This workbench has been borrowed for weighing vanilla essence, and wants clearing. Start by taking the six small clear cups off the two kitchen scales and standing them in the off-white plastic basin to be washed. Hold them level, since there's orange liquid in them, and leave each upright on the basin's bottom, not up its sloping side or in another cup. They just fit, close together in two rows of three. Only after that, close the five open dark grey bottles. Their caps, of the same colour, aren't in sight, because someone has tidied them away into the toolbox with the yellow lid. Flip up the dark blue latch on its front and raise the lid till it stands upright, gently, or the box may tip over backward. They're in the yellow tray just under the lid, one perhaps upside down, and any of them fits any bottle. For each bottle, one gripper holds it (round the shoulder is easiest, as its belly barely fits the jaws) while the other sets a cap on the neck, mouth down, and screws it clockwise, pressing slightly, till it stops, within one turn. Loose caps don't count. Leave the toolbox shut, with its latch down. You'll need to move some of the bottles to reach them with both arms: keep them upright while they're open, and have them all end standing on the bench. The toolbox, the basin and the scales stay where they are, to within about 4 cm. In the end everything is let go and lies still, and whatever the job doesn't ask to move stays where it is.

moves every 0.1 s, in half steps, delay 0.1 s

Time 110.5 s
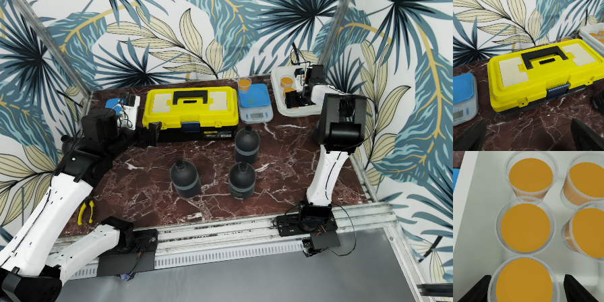C559 R570697431490580559599500517072 L435643365524546585596499473086

R462396499504508501500
R442388525512512500500
R426390545518516498500
R427402551520520501500
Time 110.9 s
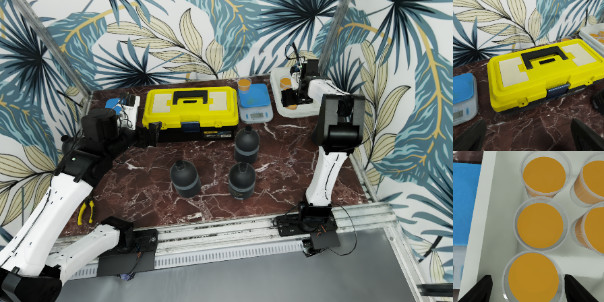C559 R561691430491583554599500517072 L435643365524546585596499473086

R429422551518524502500
R434442554516526502500
R440460557514528502500
R440468557512528502500
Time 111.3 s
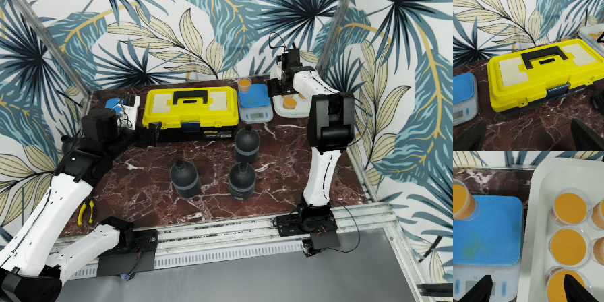C559 R547685436493582557599500512072 L435643365524546585596499473086

R436464556514528502500
R436458558516528502500
R436456558518530502500
R436458556518530502500
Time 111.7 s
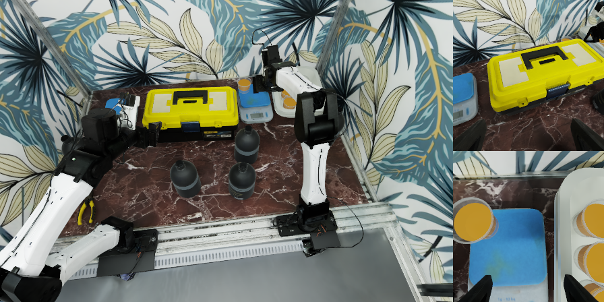C559 R534685442497582558600499506072 L435643365524546585596499473086

R443460553516528502500
R464462542514524502500
R473462537514522502500
R482462532514522502500
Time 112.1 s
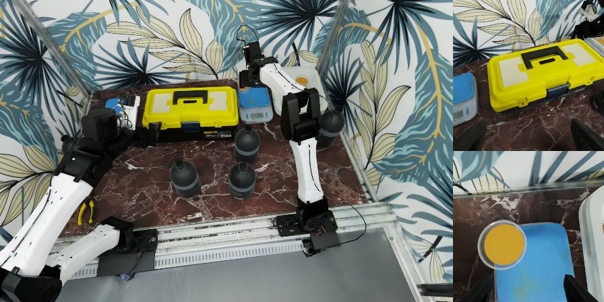C559 R524685447501581559600499500072 L435643365524546585596499473086

R477460533516520502500
R476462529514518502500
R479464525514516504500
R485464524514516504500
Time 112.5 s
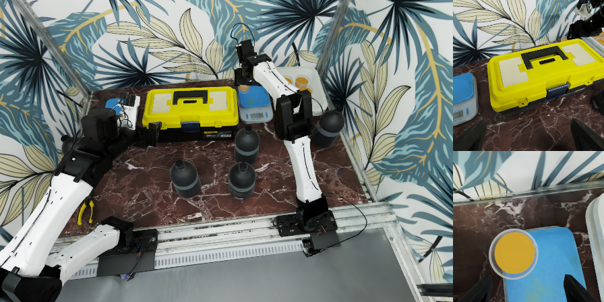C559 R519685450504580559600499495072 L435643365524546585596499473086

R491466523514514502500
R491464525514514502500
R489464525514512502500
R489464523514512504500
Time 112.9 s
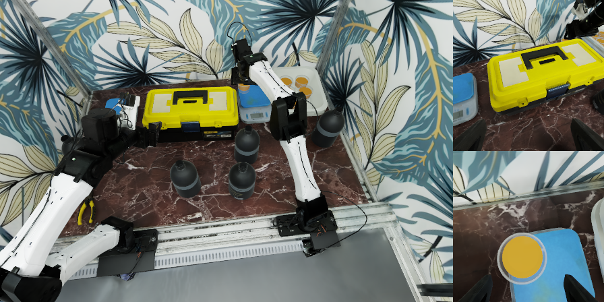C559 R516685451505580559600498493072 L435643365524546585596499473086

R494466517514512504500
R500466516514512502500
R502464516514510502500
R502462518516510502500
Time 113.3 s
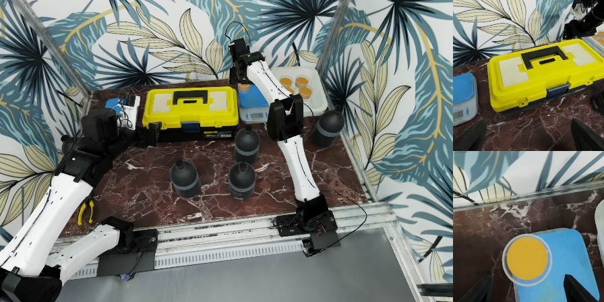C559 R516685451506581559600498492072 L435643365524546585596499473086

R502462518516510504500
R500464518516510504500
R500464518516508504500
R498468516514504504500
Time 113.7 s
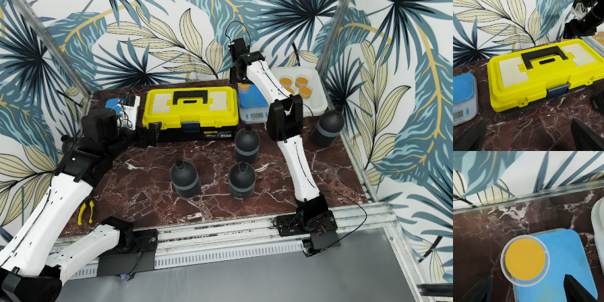C559 R516684452508579560599498489072 L435643365524546585596499473086

R498476512510502503500
R499480508506500503500
R499484504
R500488502
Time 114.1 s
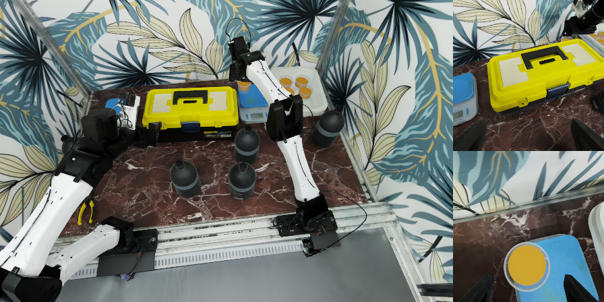C559 R516682453508577563599500488071 L435643365524546585596499473086

hold
R503504496
R501504496
R501504496
R501504496
R501504496
R501504496
R501504496
R501504496
R501504496
R503524504498500500517
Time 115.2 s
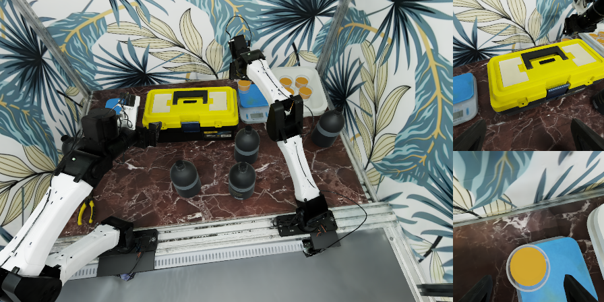C559 R515681454508577564599500488071 L435643365524546585596499473086

R505540511500500500517
R504546517502500500510
R501526520
R499508526509500505500
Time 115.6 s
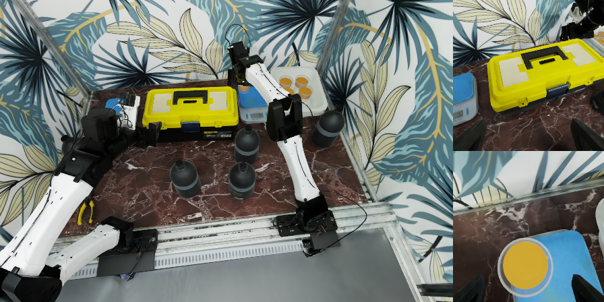C559 R516689452509579560599498488088 L435643365524546585596499473086

R496506528509500505500
R499518524508500503500
R501526520
R504534519
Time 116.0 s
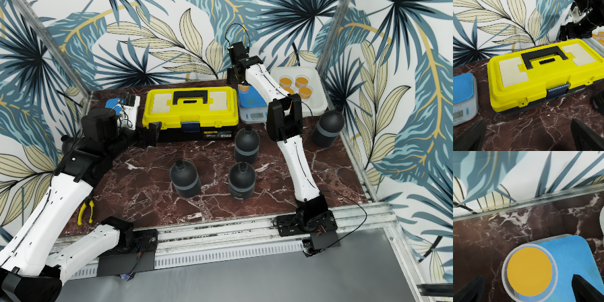C559 R515689455507577563599500488088 L435643365524546585596499473086

R504534519
R506532519
R506536519
R506538515
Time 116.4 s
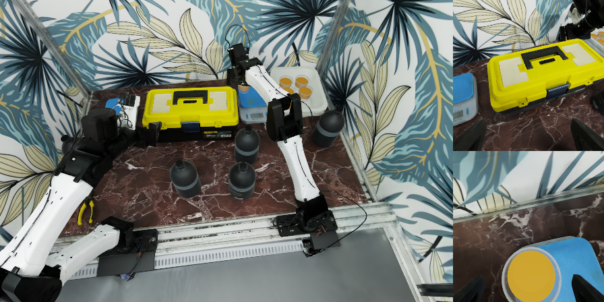C559 R515690456507576564599501488088 L435643365524546585596499473086

R504536513
R505534511
R505532511
R505534511
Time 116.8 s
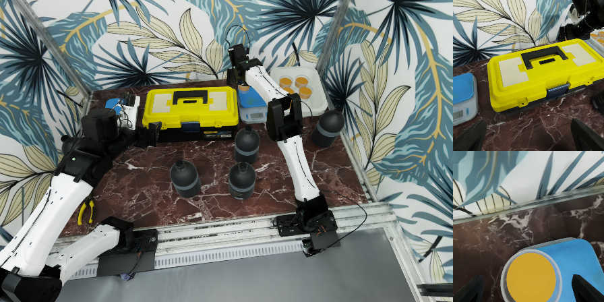C559 R515690456507576565599501488088 L435643365524546585596499473086

R505532511
R505528509
R503516506
R499498504
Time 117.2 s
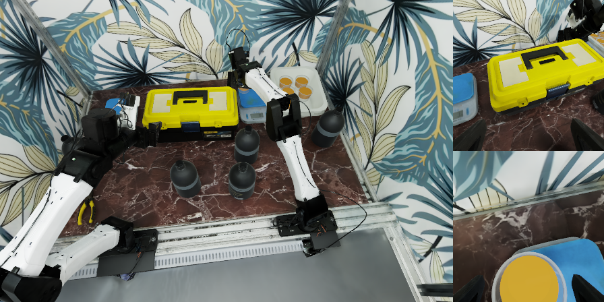C559 R516696457508577563599500488088 L435643365524546585596499473086

R497488504
R498490502
R498492500
R498492500
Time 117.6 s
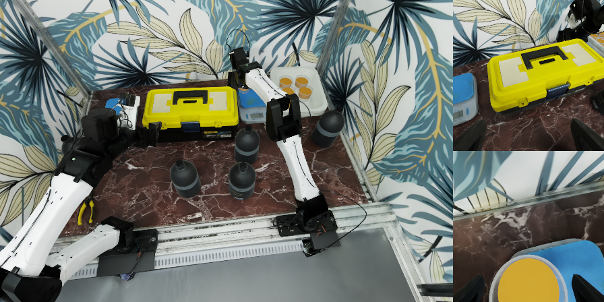C559 R516695457508577564599500488088 L435643365524546585596499473086

R498492500
R500492500
R500492500
R500492500
R498492500
R498494500500500500495
R500494500500500500495
R502494500500500500491
R502500498498500500491
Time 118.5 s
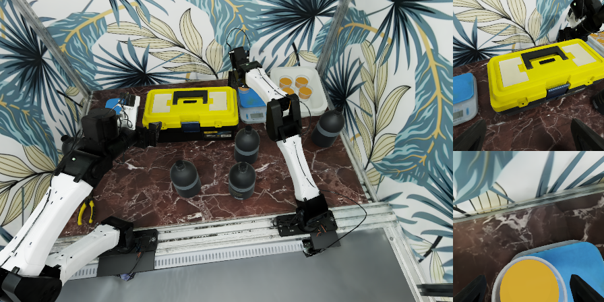C559 R515694458507576564599501488081 L435643365524546585596499473086

R501502496498500500491
R500502498498500500491
R500502498500500500491
R500502498500500500491
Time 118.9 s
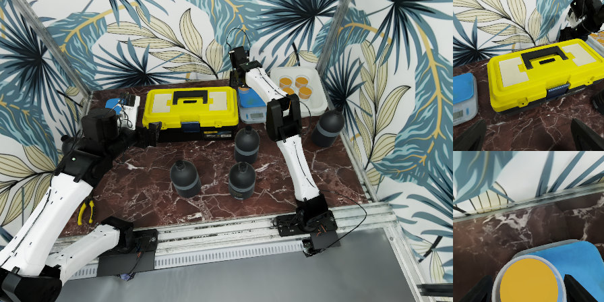C559 R516694457507577564599500488069 L435643365524546585596499473086

R500502500500500500491
R500502500500500500491
R500502500500500500491
R500502500500500500495
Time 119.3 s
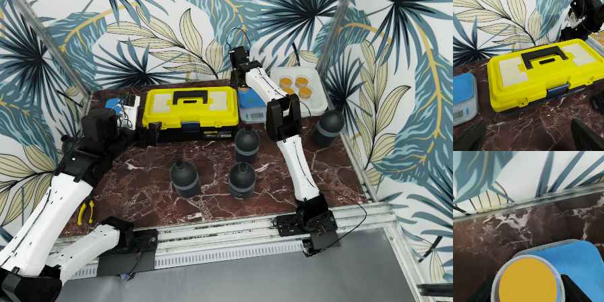C559 R516694457507577564599500488063 L435643365524546585596499473086

R500504500500500500495
R502470498500500500495
R505436495500500500506
R525422479500504500500
